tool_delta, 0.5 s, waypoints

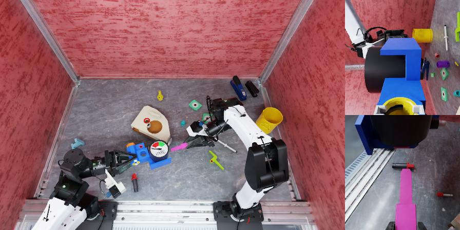R 56 712 302, -84 43 -34, -37 2 93, 17. L -144 676 230, 96 8 25, -8 100 -3, 36. Camera 924, -1 85 52, 100 1 0

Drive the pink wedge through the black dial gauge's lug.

R519495514500501500483 L500500500500500500464
